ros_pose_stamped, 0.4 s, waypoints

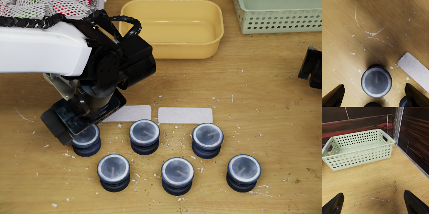R 373 -364 109, 95 -18 -26, -20 -98 -7, 89. L 230 144 82, 28 31 -91, 70 -72 -3, 89. Camera -258 -1 726, 63 -1 -78, -1 -100 0
right_pose: {position: {x: 0.3727, y: -0.3637, z: 0.1090}, orientation: {x: 0.787, y: -0.100, z: 0.607, w: 0.035}}
right_gripper: {position: 0.0886}
left_pose: {position: {x: 0.2296, y: 0.1436, z: 0.0817}, orientation: {x: -0.906, y: -0.364, z: -0.195, w: 0.094}}
left_gripper: {position: 0.0886}

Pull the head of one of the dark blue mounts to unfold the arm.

left_pose: {position: {x: 0.2298, y: 0.1409, z: 0.0349}, orientation: {x: -0.905, y: -0.367, z: -0.198, w: 0.090}}
